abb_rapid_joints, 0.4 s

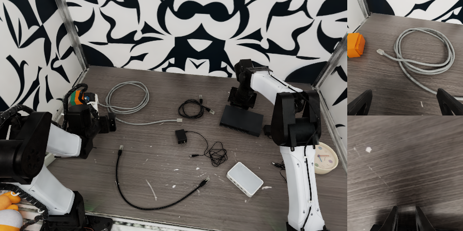R joints 14 144 122 -50 6 26, 549 -190 16, 33 -2 -94, -22 -97 -5, 26. L joints 7 89 22 42 2 -3, 377 346 67, 88 7 -47, 12 -99 7, 91. Camera -130 4 723, 64 8 -77, 13 -99 0
T_ROB_R: MoveAbsJ [14.3,143.6,121.9,-49.8,5.5,25.6], vmax, fine, tool0;
T_ROB_R: g_MoveTo 26.0;
T_ROB_L: MoveAbsJ [7.5,89.3,21.6,41.8,2.3,-3.4], vmax, fine, tool0;
T_ROB_L: g_MoveTo 90.8;

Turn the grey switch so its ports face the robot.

T_ROB_R: MoveAbsJ [18.7,136.7,112.1,-57.1,8.7,18.5], vmax, fine, tool0;
T_ROB_R: g_MoveTo 27.1;
